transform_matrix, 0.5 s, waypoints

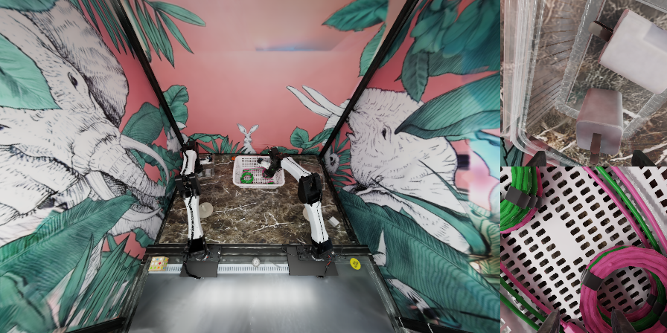R 486 -72 71, 20 30 -93, 83 -56 -1, 38. L 526 439 76, 16 18 -97, -84 -49 -23, 62. Camera -119 63 900, 63 -1 -77, 0 -100 2
right matrix: 0.526 0.828 0.197 0.486 0.771 -0.561 0.300 -0.072 0.359 -0.006 -0.933 0.071; gripper: 0.038
left matrix: 0.519 -0.840 0.161 0.526 -0.852 -0.491 0.182 0.439 -0.074 -0.231 -0.970 0.076; gripper: 0.062

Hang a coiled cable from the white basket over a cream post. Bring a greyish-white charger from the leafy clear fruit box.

right matrix: 0.523 0.827 0.207 0.489 0.768 -0.562 0.307 -0.071 0.370 -0.002 -0.929 0.053
left matrix: 0.517 -0.846 0.135 0.526 -0.852 -0.493 0.175 0.439 -0.082 -0.205 -0.975 0.043
